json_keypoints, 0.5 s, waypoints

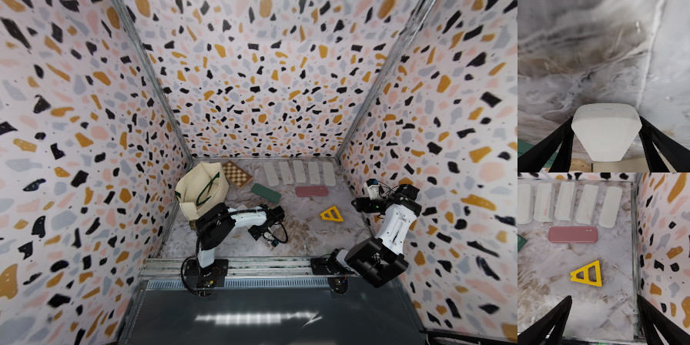R 237 -452 210, 59 3 -81, 5 -100 0, 88. L 176 49 16, 13 12 -98, -68 74 0, 78. Camera -131 66 885, 64 -2 -77, -1 -100 1
{"right": {"points": [166.6, -456.1, 307.1, 234.4, -398.5, 210.1, 239.5, -506.3, 209.7]}, "left": {"points": [160.3, 35.0, 134.4, 142.3, 85.5, 16.3, 208.7, 13.3, 16.1]}}

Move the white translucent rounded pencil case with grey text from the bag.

{"right": {"points": [125.2, -442.7, 294.2, 196.1, -379.6, 202.9, 206.0, -487.4, 200.3]}, "left": {"points": [160.4, 34.9, 134.3, 145.5, 82.0, 16.2, 205.8, 16.4, 16.1]}}
